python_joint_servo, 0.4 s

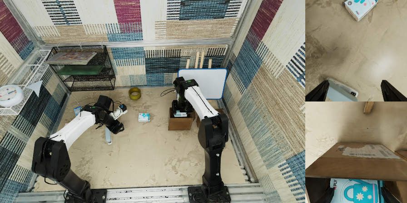R joints 14 118 112 -79 0 15, 404 -203 133, 6 1 -100, -1 -100 -1, 63. L joints -16 94 72 -48 13 29, 348 164 114, 24 -30 -92, -74 -67 3, 77. Camera -108 -48 901, 62 1 -79, -2 -100 -3
right.servo_j([0.249, 2.062, 1.957, -1.380, 0.004, 0.255])
right.gripper.move(0.063)
left.servo_j([-0.288, 1.639, 1.265, -0.837, 0.220, 0.511])
left.gripper.move(0.077)

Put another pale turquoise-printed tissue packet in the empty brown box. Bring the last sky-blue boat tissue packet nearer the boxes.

right.servo_j([0.249, 2.096, 1.777, -1.226, 0.002, 0.273])
right.gripper.move(0.021)
left.servo_j([-0.123, 1.665, 1.292, -0.794, 0.164, 0.379])
left.gripper.move(0.078)
